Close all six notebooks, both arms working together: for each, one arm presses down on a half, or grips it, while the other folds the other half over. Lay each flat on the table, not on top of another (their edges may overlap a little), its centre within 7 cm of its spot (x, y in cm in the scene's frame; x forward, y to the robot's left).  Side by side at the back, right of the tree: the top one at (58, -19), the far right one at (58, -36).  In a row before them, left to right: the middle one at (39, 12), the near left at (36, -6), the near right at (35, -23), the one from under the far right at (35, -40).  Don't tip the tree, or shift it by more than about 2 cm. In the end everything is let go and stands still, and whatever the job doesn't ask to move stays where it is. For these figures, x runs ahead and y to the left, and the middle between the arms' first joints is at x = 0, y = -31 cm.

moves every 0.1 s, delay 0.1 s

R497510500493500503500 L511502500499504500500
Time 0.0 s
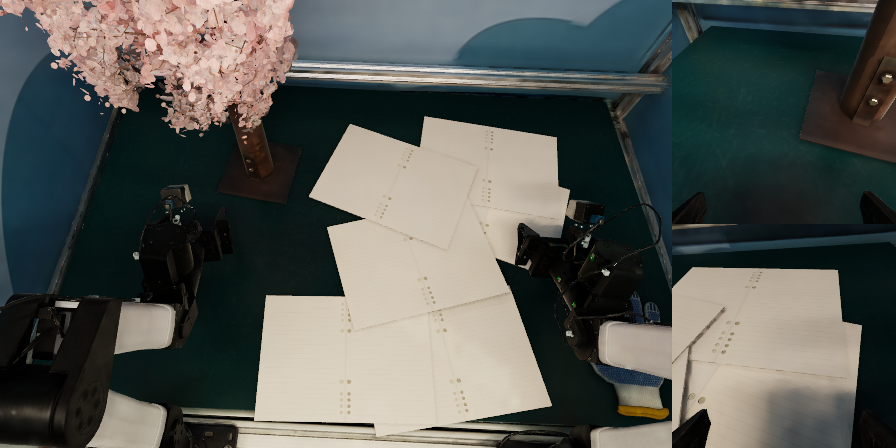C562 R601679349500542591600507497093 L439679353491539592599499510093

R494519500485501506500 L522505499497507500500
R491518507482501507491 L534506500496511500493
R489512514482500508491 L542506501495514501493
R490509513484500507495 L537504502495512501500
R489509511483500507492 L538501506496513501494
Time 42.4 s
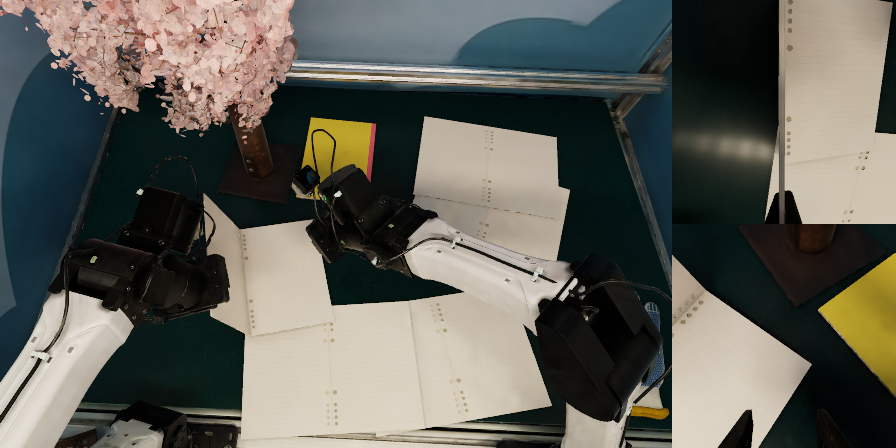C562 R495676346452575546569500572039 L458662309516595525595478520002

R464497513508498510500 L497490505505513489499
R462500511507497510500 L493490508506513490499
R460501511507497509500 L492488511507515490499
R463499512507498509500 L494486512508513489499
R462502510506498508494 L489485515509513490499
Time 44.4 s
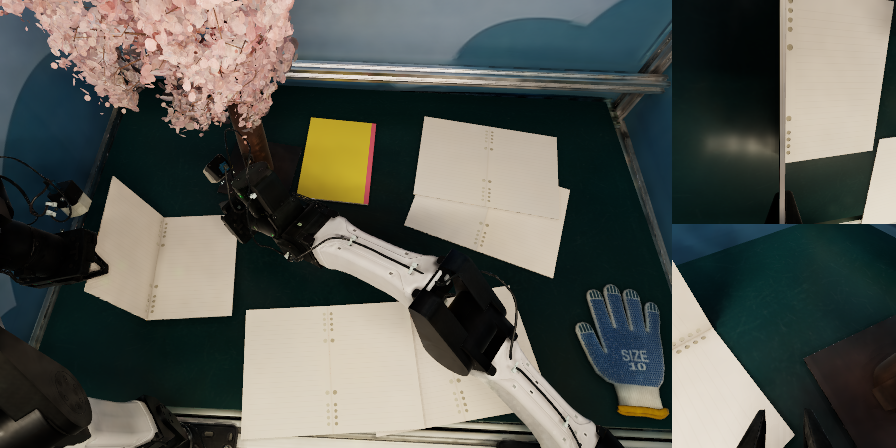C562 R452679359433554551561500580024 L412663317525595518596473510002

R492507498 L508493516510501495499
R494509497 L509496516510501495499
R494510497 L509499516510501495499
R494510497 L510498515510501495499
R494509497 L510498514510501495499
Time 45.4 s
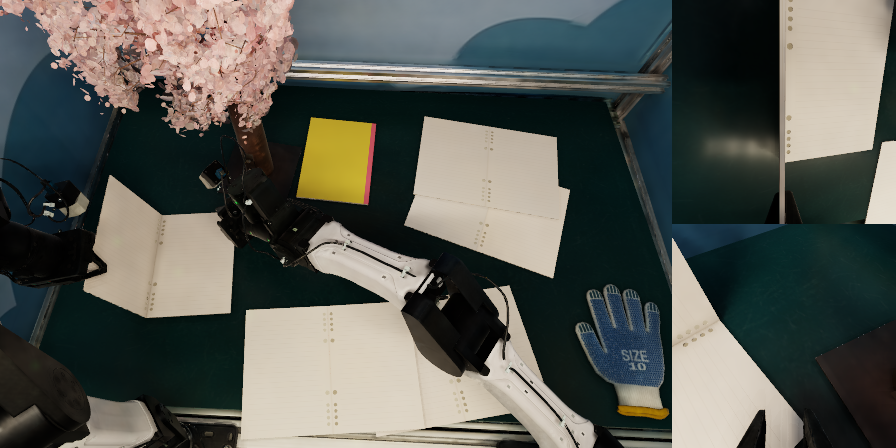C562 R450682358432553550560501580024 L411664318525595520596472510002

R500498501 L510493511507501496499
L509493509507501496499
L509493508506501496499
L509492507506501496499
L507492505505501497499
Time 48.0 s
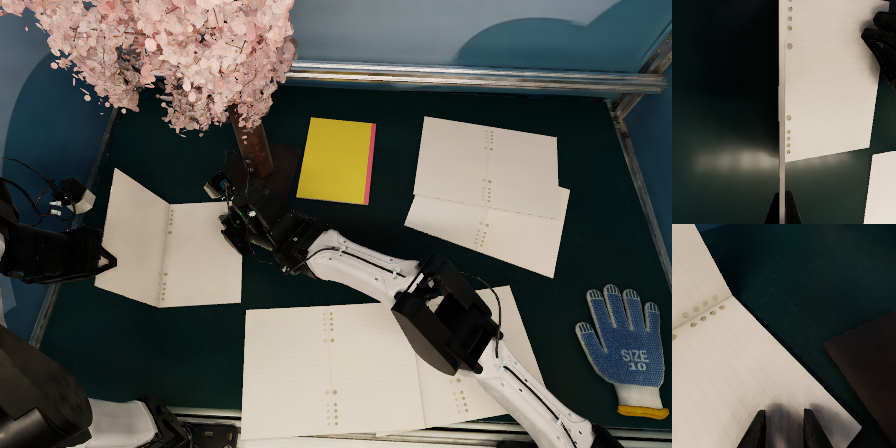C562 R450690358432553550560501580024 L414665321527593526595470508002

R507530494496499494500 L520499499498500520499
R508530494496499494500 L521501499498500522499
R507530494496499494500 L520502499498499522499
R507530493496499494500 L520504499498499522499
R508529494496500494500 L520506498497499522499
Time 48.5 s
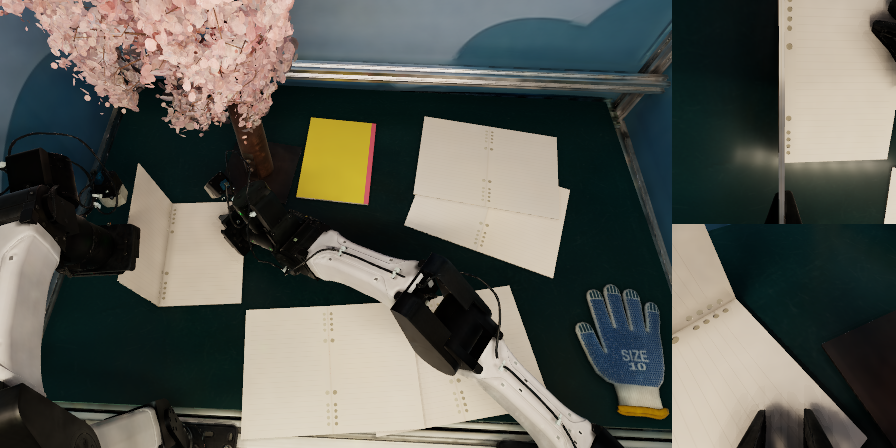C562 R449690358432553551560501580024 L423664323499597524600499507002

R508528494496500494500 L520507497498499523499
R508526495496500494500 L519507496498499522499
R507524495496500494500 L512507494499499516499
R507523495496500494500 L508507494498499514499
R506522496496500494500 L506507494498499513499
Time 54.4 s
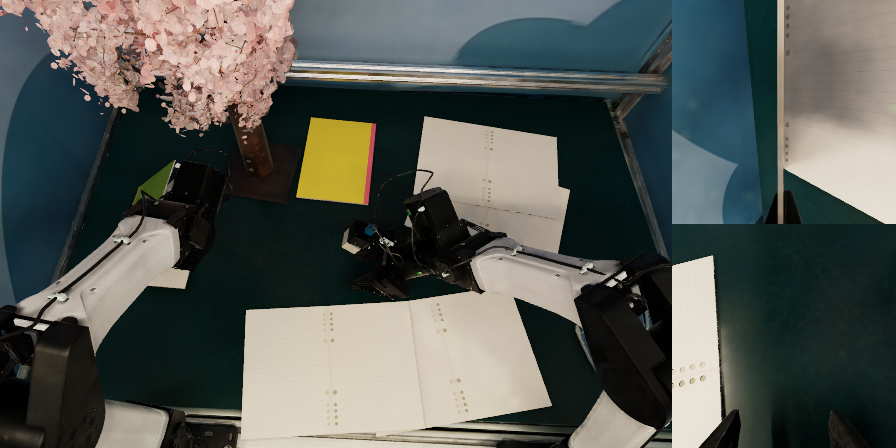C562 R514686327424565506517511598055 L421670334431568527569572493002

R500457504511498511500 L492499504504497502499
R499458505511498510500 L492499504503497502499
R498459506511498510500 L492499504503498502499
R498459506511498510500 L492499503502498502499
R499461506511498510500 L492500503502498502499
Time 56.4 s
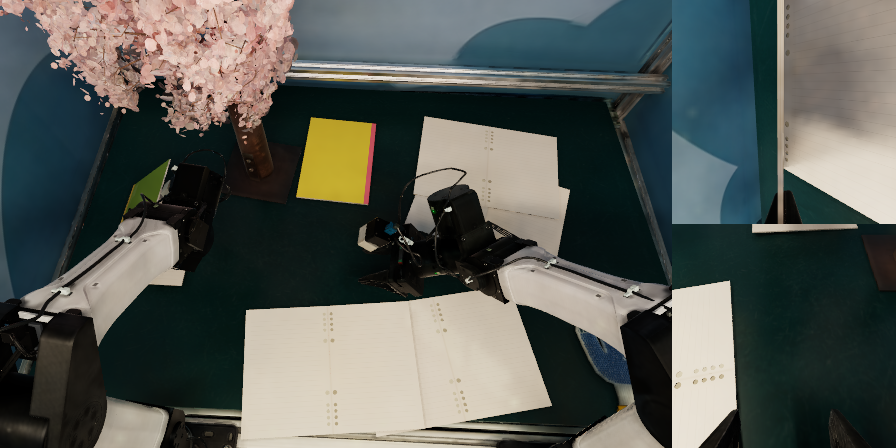C562 R516675326419558510514503599055 L418671334430566527567574496002

L500497502
L501498502
L501498502
hold
hold
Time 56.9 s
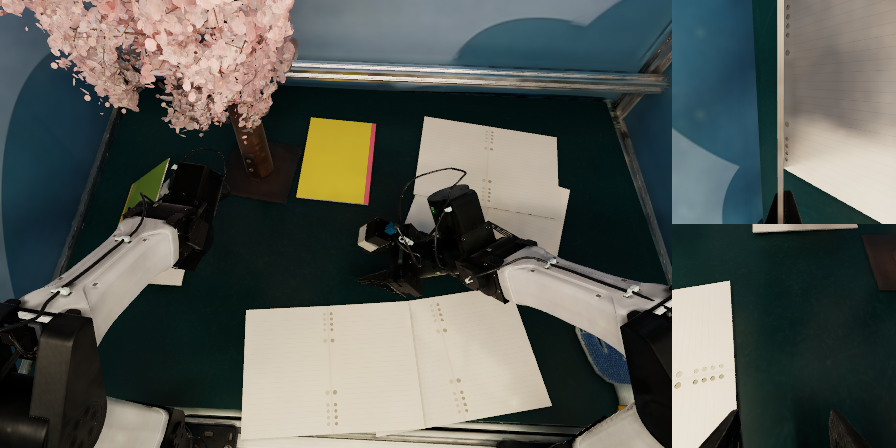C562 R516675326419558510514503599055 L418671335429565527567574496002

hold
R508499487501496503500 L501506500
R516498475502491505500 L501512500
R523498462502487508500 L501517500
R519500467501488506500 L501517499
R519503465500490506500 L500514498500500499514
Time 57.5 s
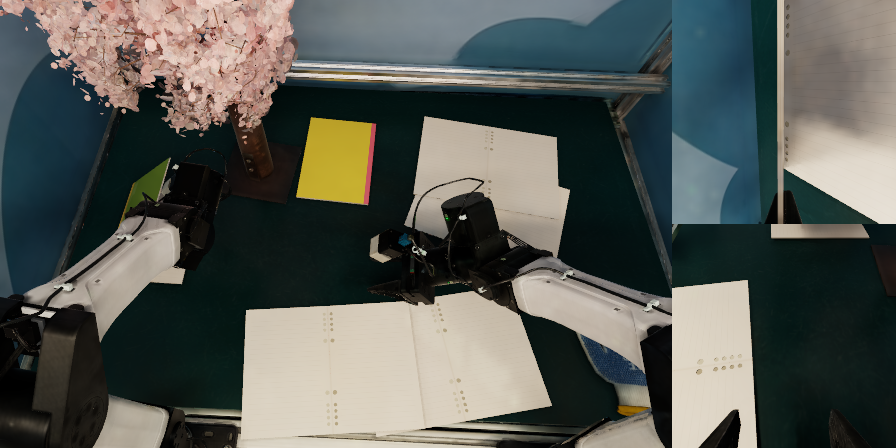C562 R521673319415553506507500600055 L418672336429565527567574497002

R521506462499491506500 L501511497499500499510
R528509456498491506500 L501511496499500499507
R528508456498492507500 L504513495498500496508
R527508456498492507500 L506515495499500494509
R525509455497493507500 L508515495498500492505
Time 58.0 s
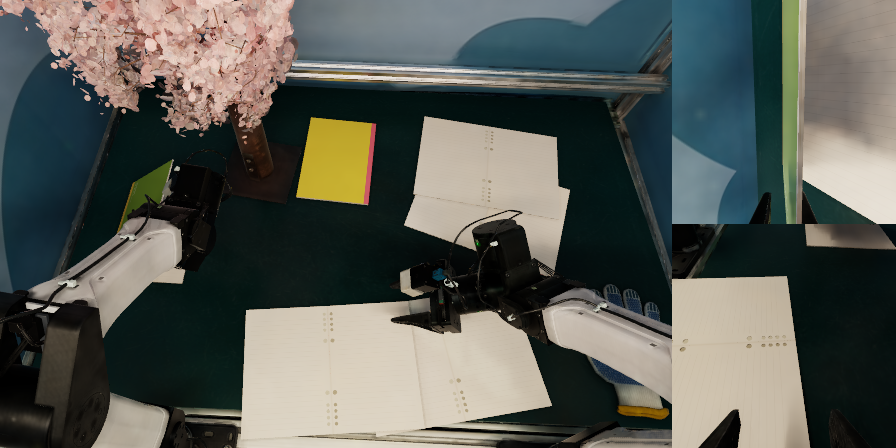C562 R530674306412547501500498600055 L418673336429565528567575498020

R517507467497494505500 L508514496498501492500
R515510472495497503500 L513519495498501488521
R515513476494500501500 L516522495498501486521
R514515478493501499500 L516521495498500487512
R509511483494500500500 L518521494498500486514
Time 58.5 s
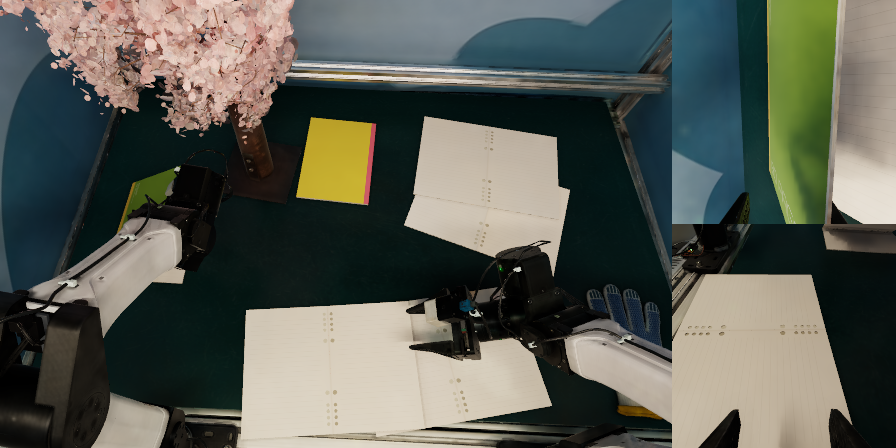C562 R536676298410544499498499600055 L421676336434570528573569498041

R504507489495499500500 L519521494497501486514
R504508490495499500500 L517519494497501487507
R504508490495499500500 L516514493497501490500
R504508490495499500500 L515509493496501492500
R503507491495499500500 L515505493496501494500
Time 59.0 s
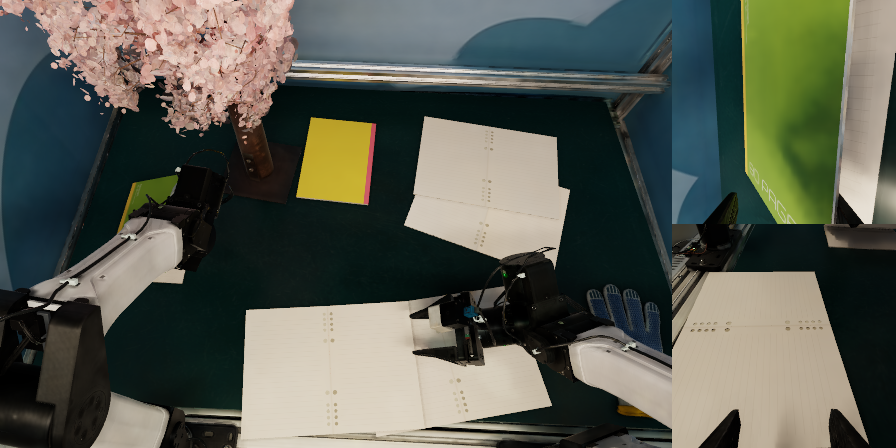C562 R536677297410543499498499600055 L424678336440575528578562499055

R502505493496500499500 L514502494497500495500
R501504496497500499500 L513499496498500495500
R501503497 L512498497498500495500
R500502499 L509499497498500496500
L508501497498500496500
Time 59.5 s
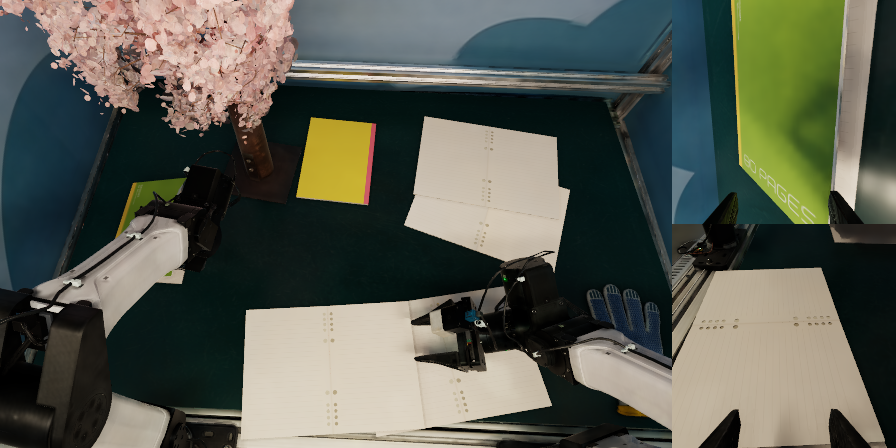C562 R537678295410543497498502600055 L426677335441576527579561498055

L507503497498501496500
L506503497498501496500
L507503498499501496500
L507503498499501496500
L506503498499501496500
L504502499499500497500
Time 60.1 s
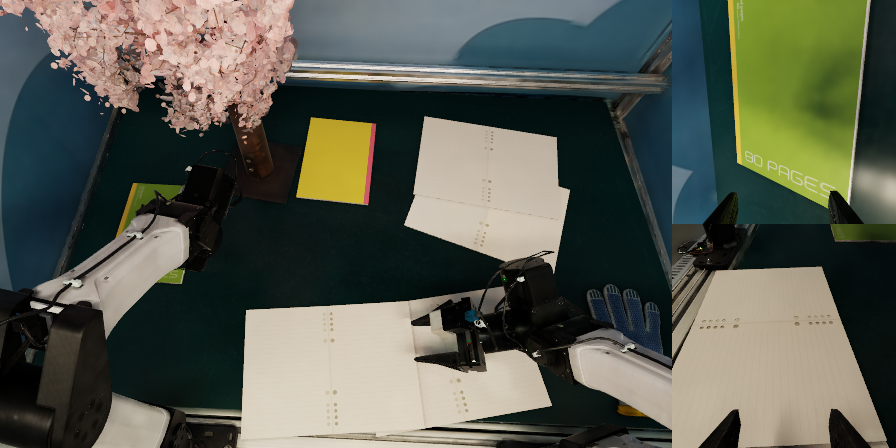C562 R537678295410543497498502600055 L428678334443578526580560497055

L502501499
L501499500
hold
hold
hold
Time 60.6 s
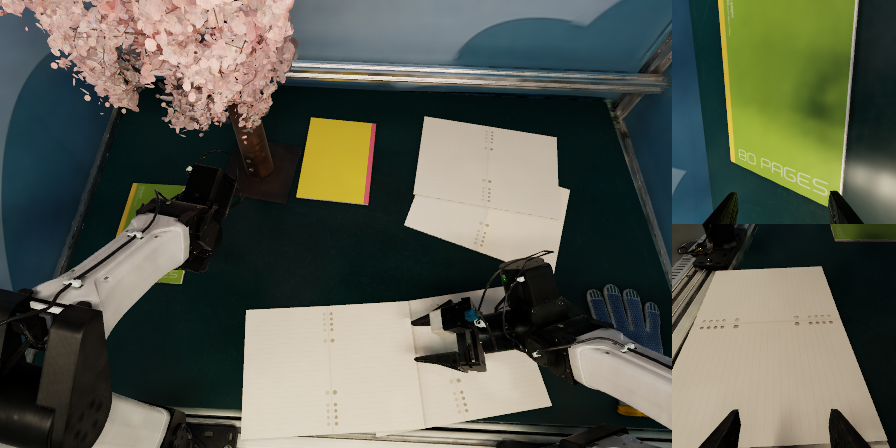C562 R537678295410543497498503600055 L428678334444579525581558497055

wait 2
R491502502503498501500 L510503492499499494500
R481504504505496502500 L520507483497499487500
R480513497503494501500 L531507474497499482500
R483518492501494500500 L536506468496499479500
R490514494501496500500 L529506470496499483500
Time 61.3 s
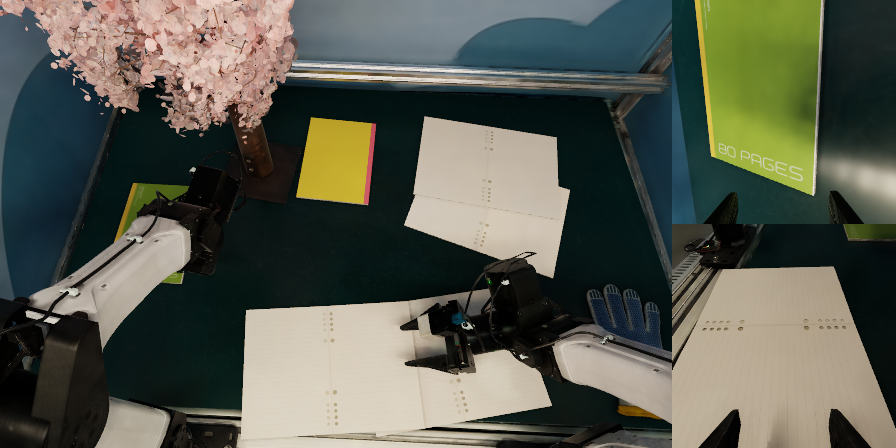C562 R532682292410543490491504600055 L436678331456586526588546497055

R494515498 L528510465494498483492
R497515504504500501500 L529513461492498483492
R498516505504501501500 L528512462492499484495
R498512505504501501500 L529509460492499483500
R497507506505501501500 L529508458491498483500
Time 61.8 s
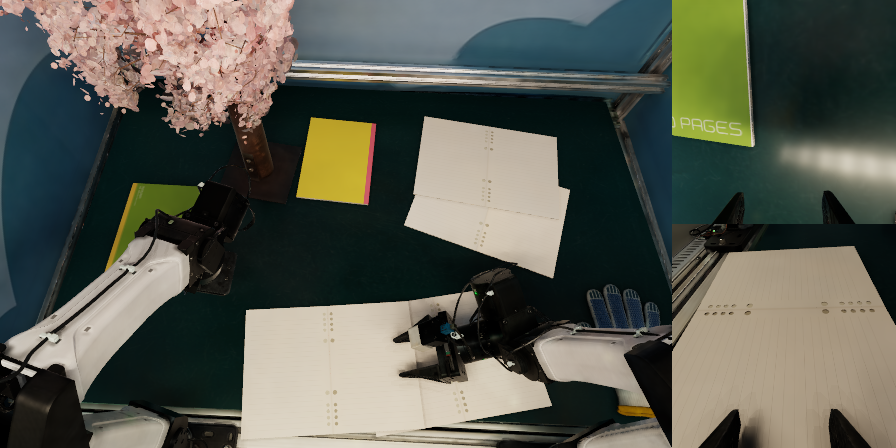C562 R532690290411544488490507599055 L447679320474594521596528496047

R497503507505500501500 L527507460491498484500
R500507503502501498500 L527507457490498484493
R503512500500502494500 L527508455489497483493
R504515499499502493500 L524508458489498485500
R508522496497504489500 L526509458489498484500
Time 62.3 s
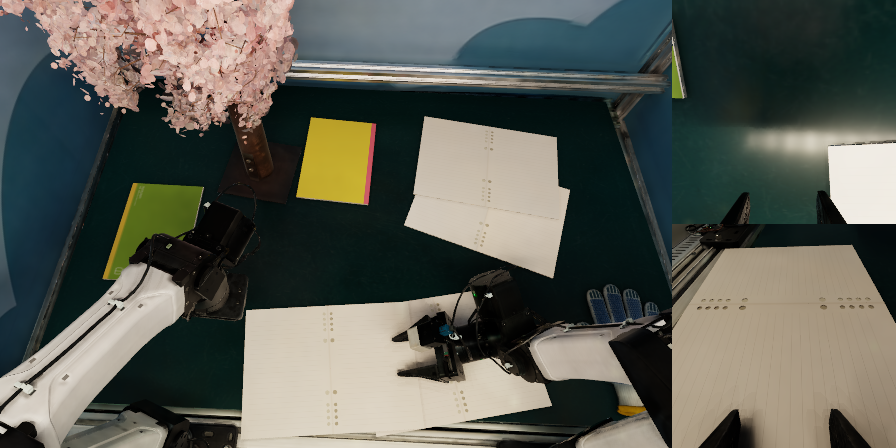C562 R531691291411543489490505599055 L457679307493599514600507495040

R513530493495505485500 L529510459490498482500
R513531491493505484500 L524510464491498485500
R513530492493505485500 L520514468492498486500
R513530492493505485500 L517518473492499488500
R513529492493505485500 L516521474493500489500
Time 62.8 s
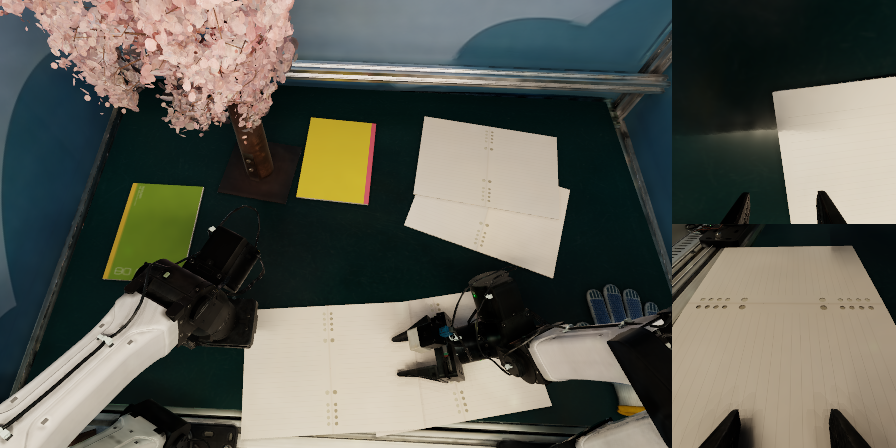C562 R531691291410543489490504599055 L465681297509599506600492497040

R513529492493505484500 L514516482495500491500
R513529492493505484500 L509513486497500494500
R513529492493505484500 L504512489498501497500
R513529492493505484500 L500513487497502499500
R513529492492505484500 L499512488497502500500
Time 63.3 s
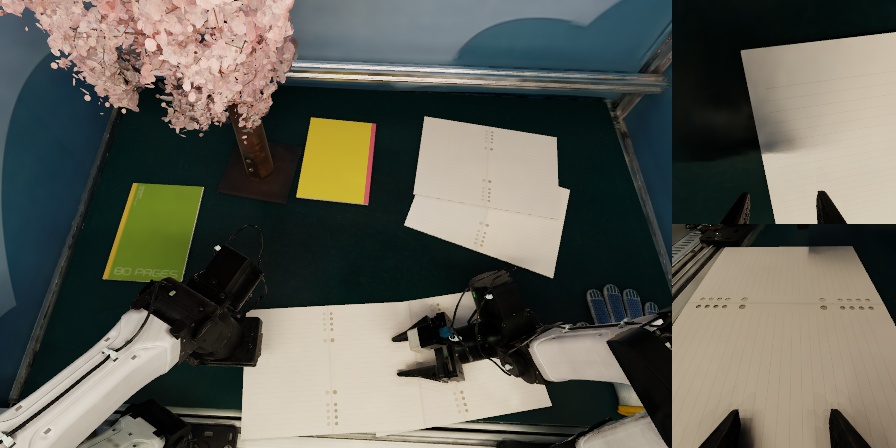C562 R531691291410543489489503599055 L467686290515599500599485497040

R513529492492505484500 L498512488497502500500
R513529492492505484500 L498512488497502500500
R513529492492505484500 L497512488497502500500
R513529492492505484500 L498510489
R513529492492505484500 L499508492
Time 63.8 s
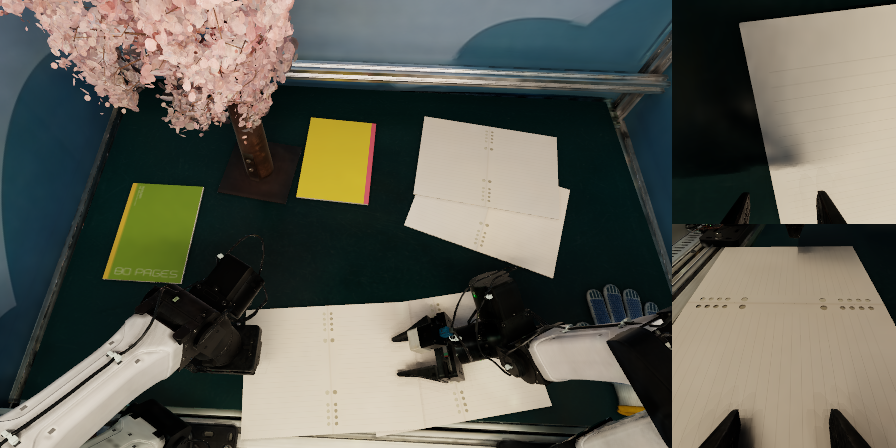C562 R531691291410543489489503599056 L467689288514599498599486497040

R513529492492505485500 L500506493
R513529492492505484500 L500506494
R513529492492505484500 L499506494
R513529492492505484500 L499506494
R513529492492505484500 L499505495
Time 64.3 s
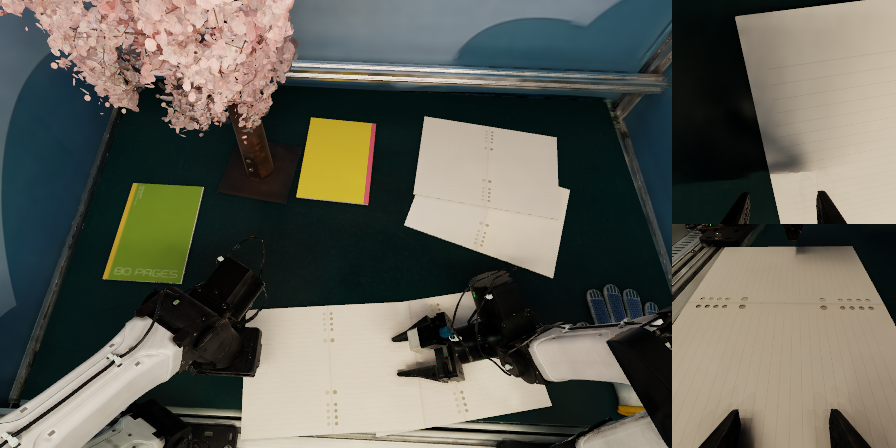C562 R531691291410543489489503599056 L467690287514599498599486496040

R513529492492505484500 L500503497
R513529492492505484500
R513529492492505484500
R513529492492505484500
R513529492492505484500
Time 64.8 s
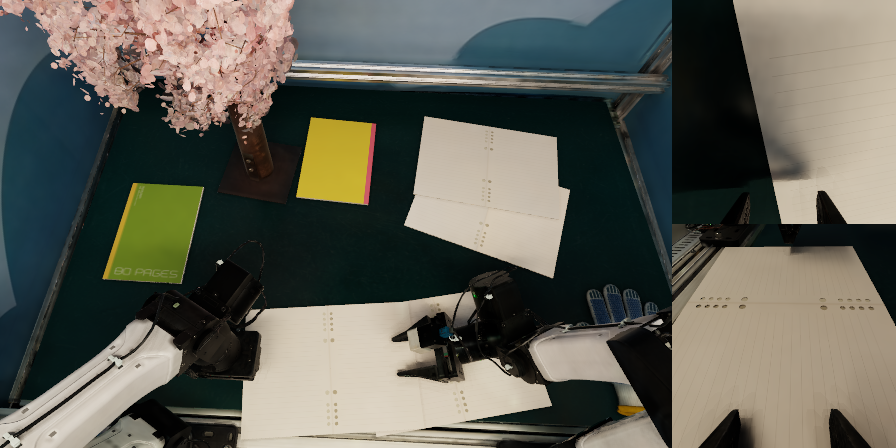C562 R531691291410543489489503599056 L467690286515599497599485496040

R513529492492505484500
R513529492492505484500
R513529492492505484500 L501506498
R513529492492505484500 L503512497
R513529492492505484500 L503515497
R513529492492505484500 L503514500
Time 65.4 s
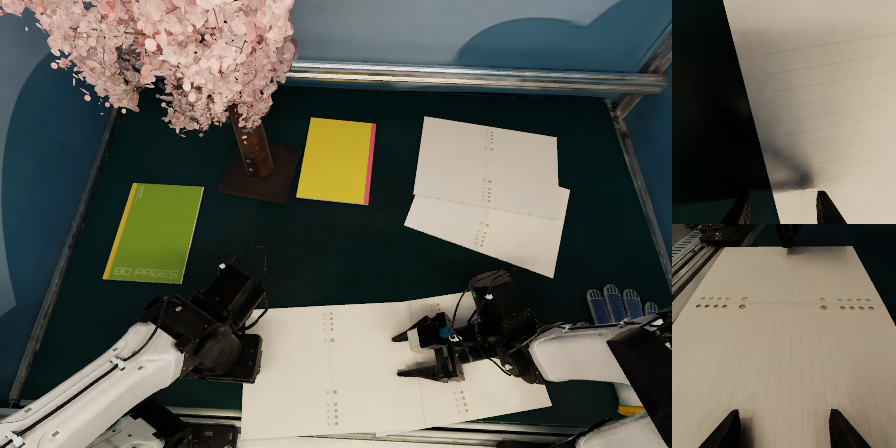C562 R531691291410543489489503599056 L467693285515599496599485494040

R513529492492505484500 L502511500499499501500
R513529492492505484500 L501511497498499502500
R513529492492505484500 L507510499499500500500
R513529492492505484500 L513508502500500497500
R513529492492505484500 L513507502499499496500
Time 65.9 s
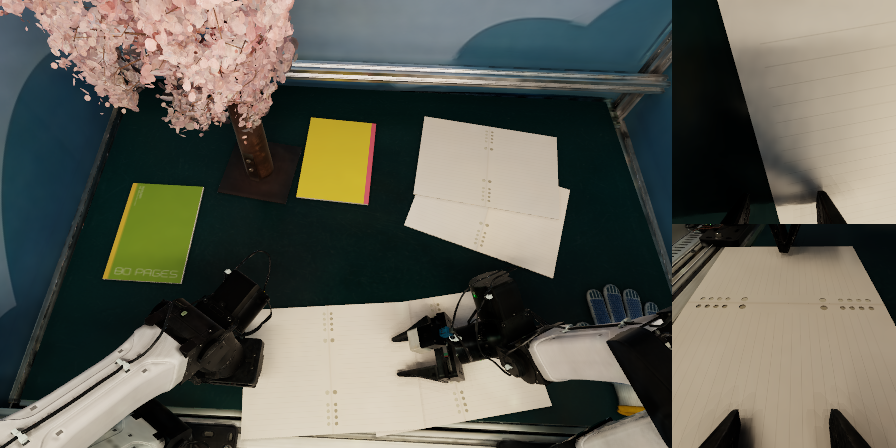C562 R531691291410543489489503599056 L467693284512599497599487493040

R513529492492505484500 L517506504499499494500
R513529492492505484500 L520506505500499492500
R513529492492505484500 L522505505500500492500
R513529492492505484500 L520505505501500492500
R500500500500500500500 L500500500500500500500
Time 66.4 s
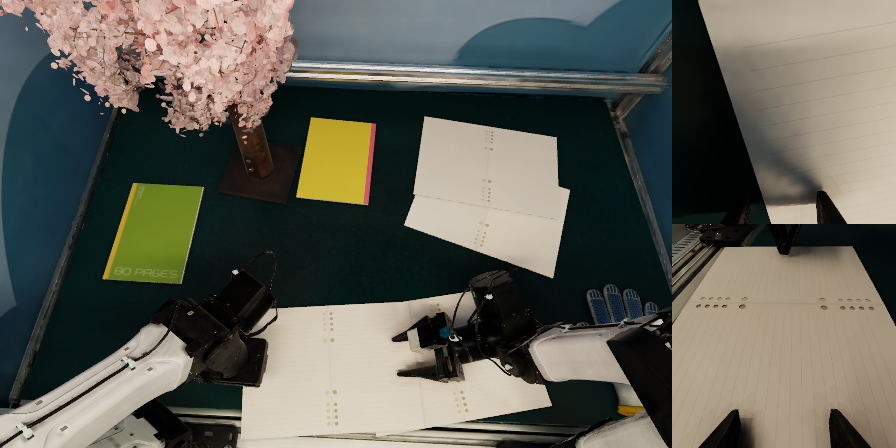C562 R531691291410543489489503599056 L468693285512599497599488493040

L500500500
hold
R501503500
R504510498497502495500 L505502502500500498500
R507515496496503492500 L509503503500499496500
R509520495495504489500 L511505503500499495500
R510523494494504488500 L513505504500499494500
R511525493493504487500 L515506504500499493500
R512527493493505485500 L516507505500499493500
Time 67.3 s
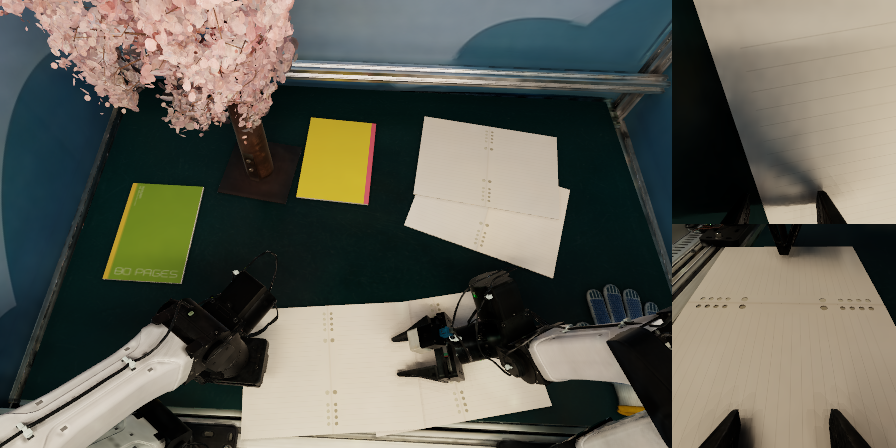C562 R531691291410543489489503599056 L469693285512599497599487493040

R512527493493505485500 L516507505500500493500
R513529492492505485500 L519505506501500491500
R514530492492505484500 L521503508502501490500
R514531491491506483500 L524502509502501489500
R514532491491506483500 L523501510502501489500
R514532491491506483500 L519502508502500491500
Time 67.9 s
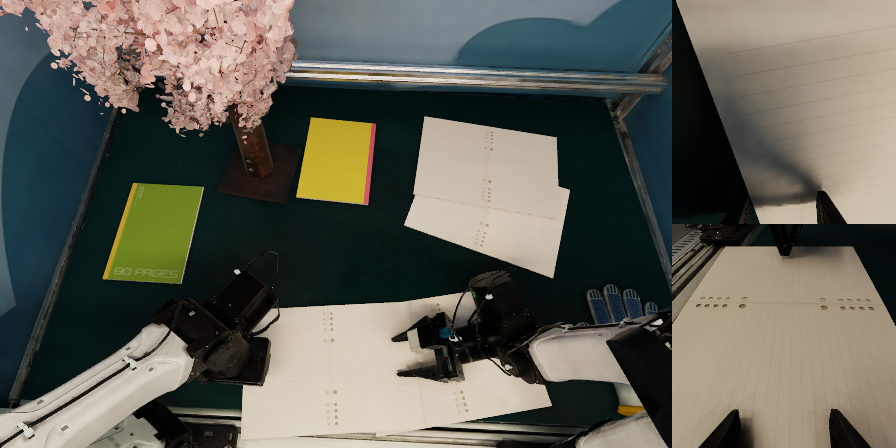C562 R531691291410543489489503599056 L470693285515599497599485493040

R514531492491506483500 L517502507502500492500
R514532492491506483500 L517503507501500493500
R514532491491506483500 L517503507501500493500
R514531492491506483500 L517503507501500493500
R514531491491506483500 L517502508502500492500
R514532491491506483500 L517502508502501492500
R514531492491506483500 L517502508502501492500
R514531492491506483500 L517503507501501492500
R514532491491506483500 L519494510503500490500
R514532491491506483500 L521485512504499489500
R514532492491506483500 L519481513507497490500
R515532491491506483500 L518476513511495490500
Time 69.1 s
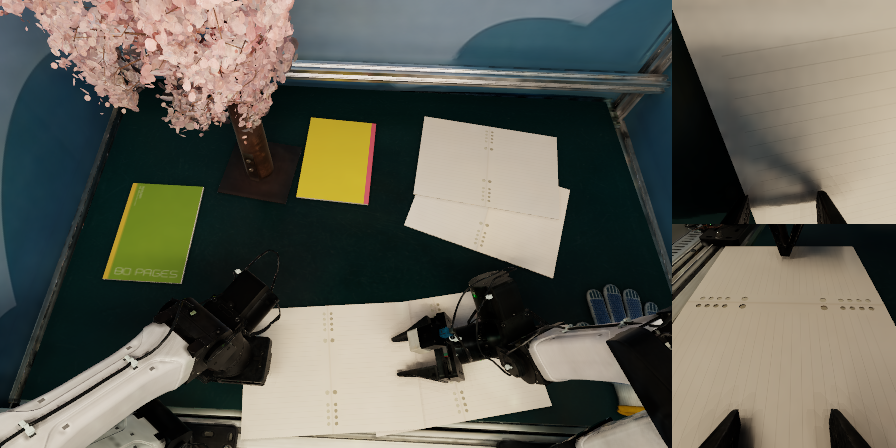C562 R531691291410543489489503599056 L470693285515599498599485494040

R514531491491506483500 L519472513518493491500
R514531491491506483500 L519470514523492491500
R514532492491506483500 L520472512522488490500
R514532491491506483500 L520474511520485488500
R514531491491506483500 L520476508513483488500
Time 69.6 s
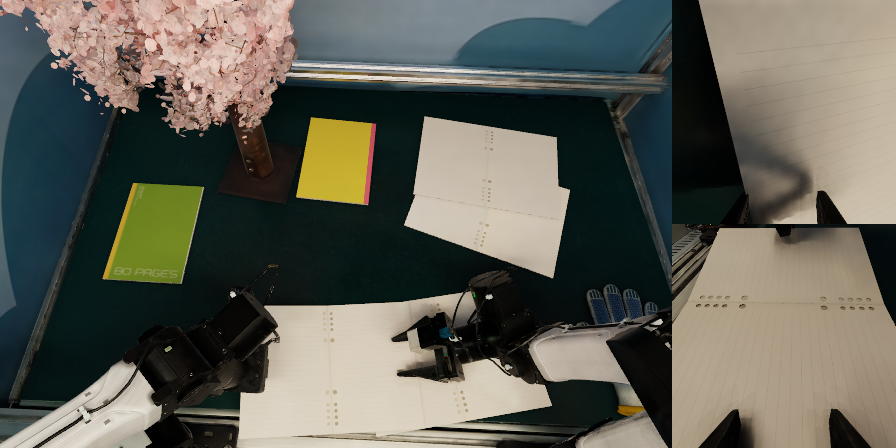C562 R531691291410543489489503599056 L471685285517596521599483497040

R515532491491506483500 L520476506507483489500
R514531491491506483500 L521472507502485488500
R514531491491506483500 L524465508501488487500
R515532491491506483500 L532464509502495488500
R515531491491506483500 L538467509504501491500
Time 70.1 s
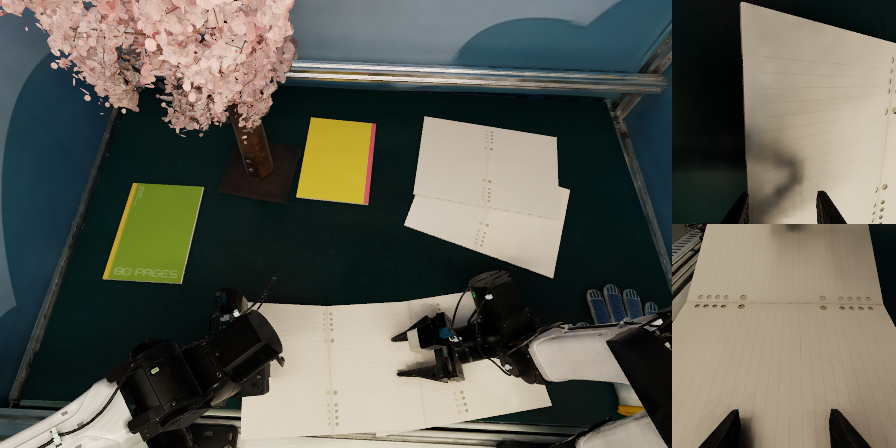C562 R531691291410543489489502599056 L473678285518594528597479510040

R515531491491506483500 L536472512507500497500
R515532491491506483500 L532473515510495501500
R515532491491506483500 L529472517512493506493
R515531491491506483500 L525472518513492511493
R515531491491506483500 L525473517513493515492
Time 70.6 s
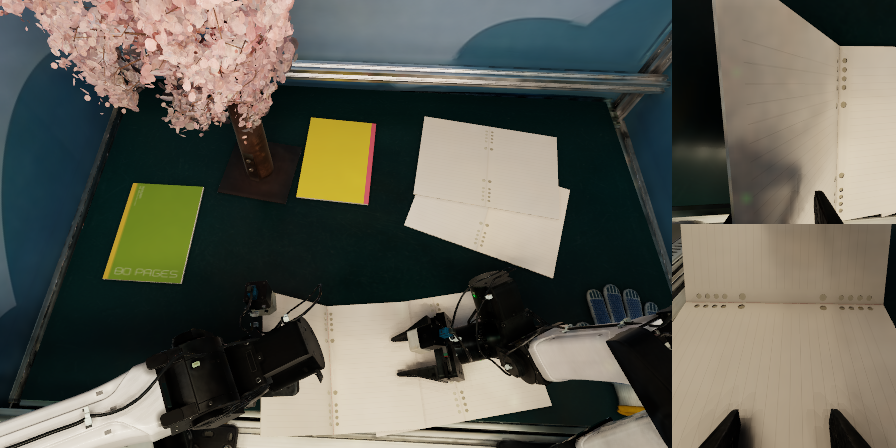C562 R531691291410543489489502599056 L486671286512594532599485505034

R515531491491506483500 L523476516513494518495
R515531491491506483500 L522480515512495520492
R515531491491506483500 L521482514511496521494
R515531491491506483500 L521485513510497521491
R515532491491506483500 L522488512509498522493
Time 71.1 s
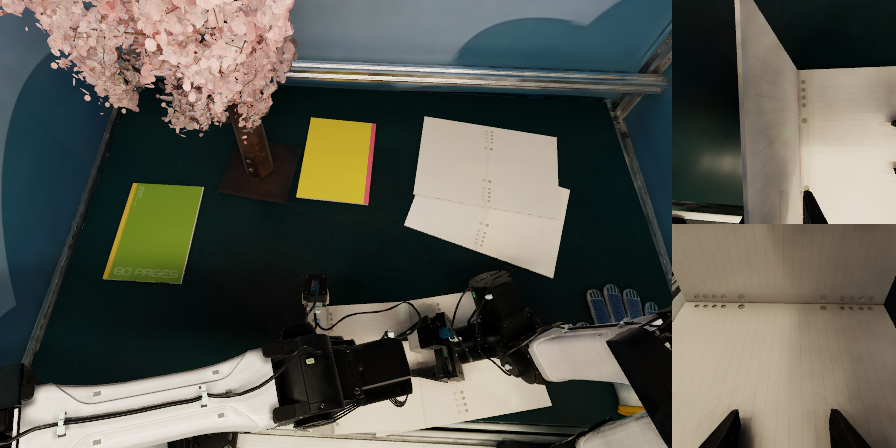C562 R531691291410543489489502599056 L500665289492591541600506505021

R515532491491506483500 L520492510508498520492
R515531491491506483500 L518494509507499518495
R515531491491506483500 L510495508506499514500
R515532491491506483500 L505494507506499511500
R513527493492505485500 L498494506505499508500
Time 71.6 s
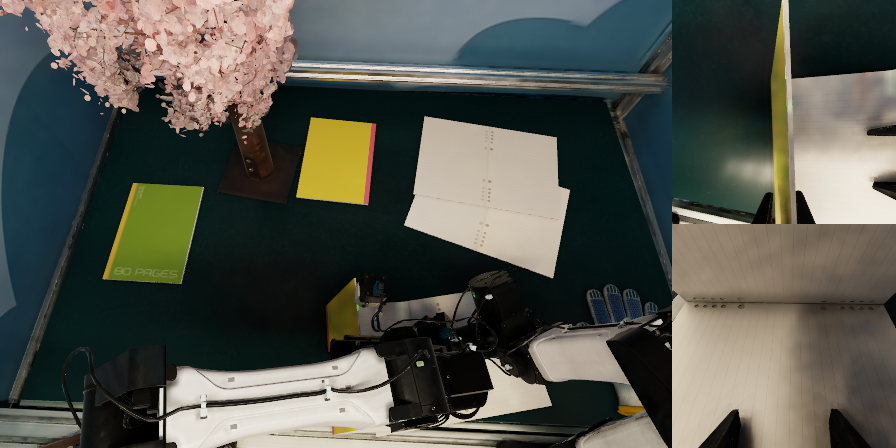C562 R531691291410543489489502599056 L511666290479587545598521505013

R511523494493505487500 L496494506505499506500
R508518496494504490500 L494494506504499505487
R506514498495503492500 L495494506504499505487
R505511499496503493500 L495494505504499505500
R504508500497503494500 L502496505504500501500
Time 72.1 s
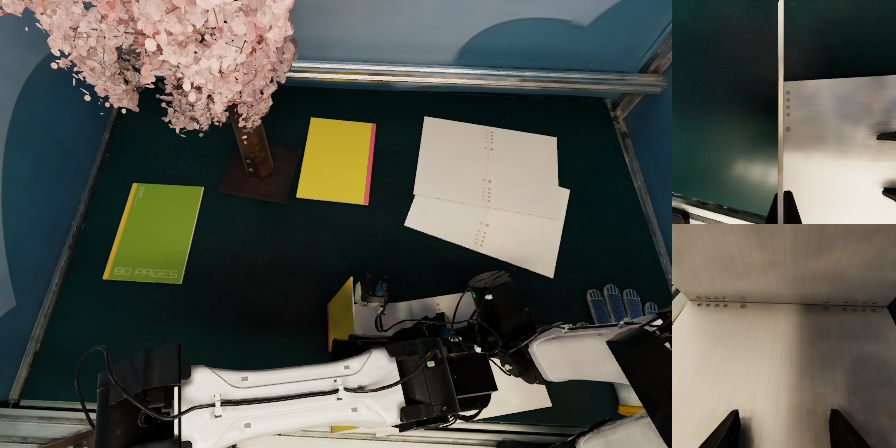C562 R531691291410543489489502599056 L510665291474585545596526506002

R503506501498502495500 L502496505504500501500
R502503502498502497500 L501496505504500501500
R500501503499501498500 L501496505504500500499
R499499504500501499500 L501496505504500500499
R500499504 L500496504503500500499
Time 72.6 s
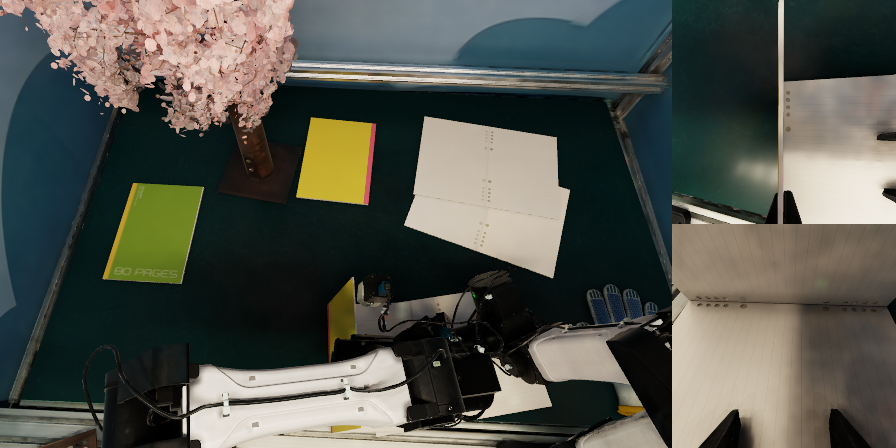C562 R531691291410543489489502599056 L510665291473585545596527506002

R500499504 L500496504503500500499
R500500503 L500497504503500500499
R500500503 L500497504503500500499
R500500503 L500497504503500500499
R500500503 L500498504
R500500503 L500498504
R500501502 L501498503
L501499502
L501499502
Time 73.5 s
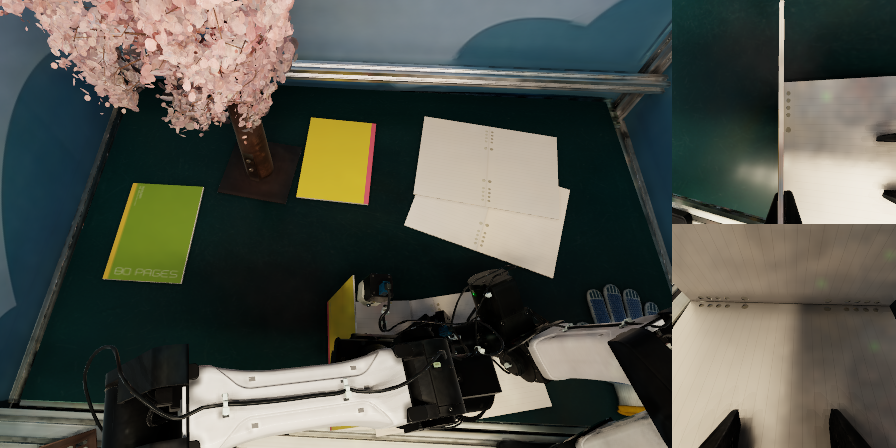C562 R531690291410543489489502599056 L510664291473584547596527506002

R501501501
R501502501
R501502501
R501502501
hold
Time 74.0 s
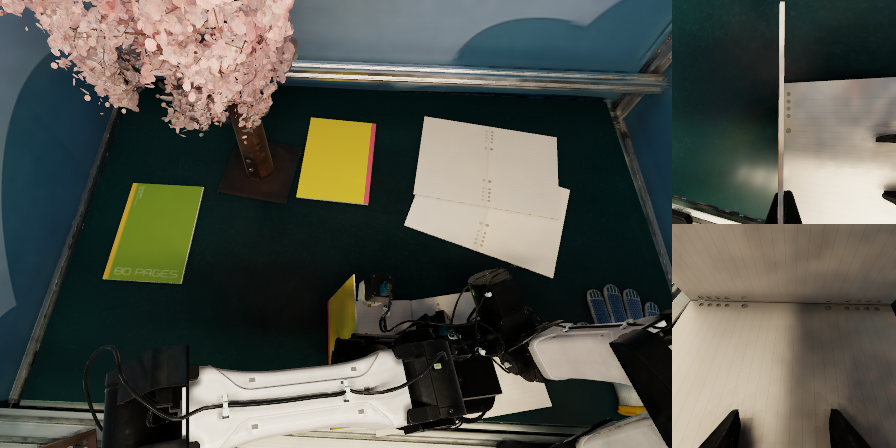C562 R531690292411543489489503599056 L510664291473583548596528506002

hold
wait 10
R508488500 L501502499
R516475501 L500503500
R523464502 L499503500
R516468500502498502500 L494504497497500502499
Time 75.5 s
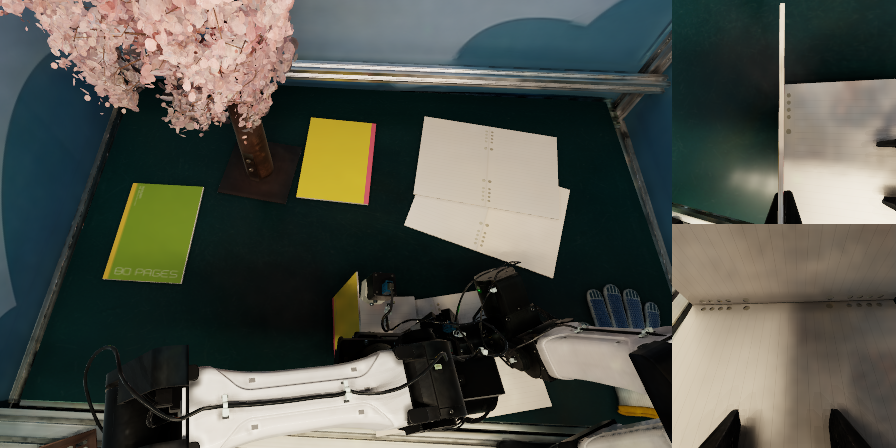C562 R535687293412547492494505600056 L512663293477582552597523507002

R512481497496500498500 L484501501495504508499
R510494494490503494500 L477496508494507513499
R512495501488507491500 L470493518494509515499
R512490510491510491500 L464491525494510517499
R508487512495509494500 L467492518494510515499
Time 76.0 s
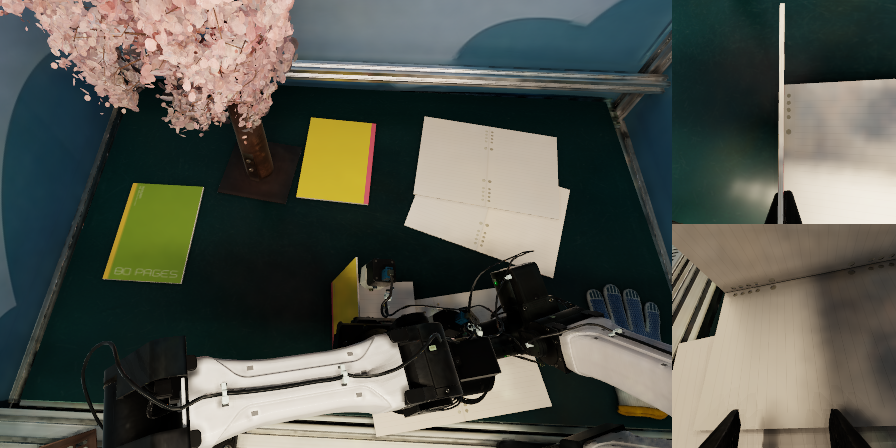C562 R541686292418557490502520598056 L509662301473580554596528507002

R508486512495509495495 L465495517493510514499
R508486512495509494495 L463501517493510514499
R509484516496510494500 L459505521492509515499
R509483517497510494500 L456506523492509515499
R511484516497511494500 L458506521492509514499
